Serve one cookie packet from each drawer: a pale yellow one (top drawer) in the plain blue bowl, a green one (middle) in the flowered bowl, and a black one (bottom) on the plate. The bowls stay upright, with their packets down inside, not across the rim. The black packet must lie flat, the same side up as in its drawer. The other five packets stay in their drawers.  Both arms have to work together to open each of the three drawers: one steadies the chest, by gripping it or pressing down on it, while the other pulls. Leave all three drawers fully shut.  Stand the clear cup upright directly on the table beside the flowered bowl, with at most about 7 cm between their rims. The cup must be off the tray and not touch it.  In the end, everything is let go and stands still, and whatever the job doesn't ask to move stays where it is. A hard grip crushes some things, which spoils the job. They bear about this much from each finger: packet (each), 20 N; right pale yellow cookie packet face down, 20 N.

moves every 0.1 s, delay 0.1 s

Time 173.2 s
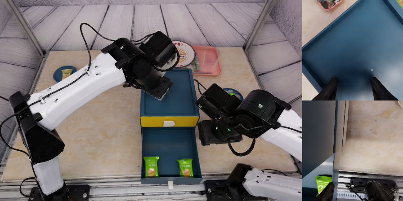C555 R547645313497597525599501511057 L507631353527589536580500439053

R494489478504511499500 L498509497497500502500
R491490476504511499500 L498509497497500502500
R484490470504508499500 L498509497497500502500
R492491481504509500500 L498509497497500502500
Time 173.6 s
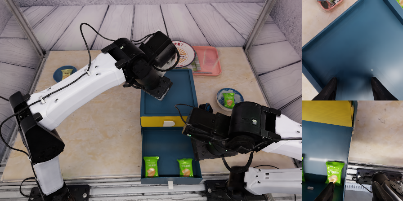C555 R540644303497597524599500512057 L507631353527589536580500439053

R492492482505510500500 L498509498497500502500
R490492481505510501500 L498509498497500502500
R482492473505506501500 L498509497497500502500
R488493483505507501500 L498509497497500502500
